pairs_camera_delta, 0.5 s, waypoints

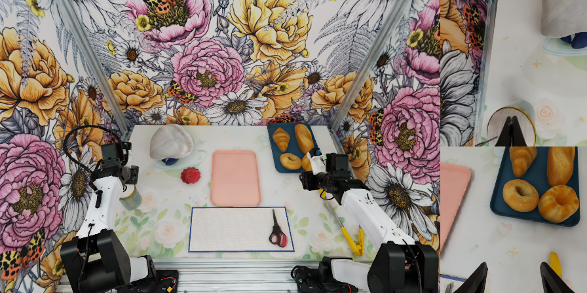R 351 119 873, -11 -2 99, 99 -14 11, 59. L -363 107 849, -25 11 96, 96 10 24, 2. Camera 886, -1 -65 -76

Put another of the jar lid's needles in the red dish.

R: position x=+0 y=+0 z=+0 rotation rx=-0.3 ry=+0.2 rz=-0.4 grip=+1 | L: position x=+48 y=-35 z=-24 rotation rx=-0.5 ry=+0.0 rz=+0.4 grip=-2
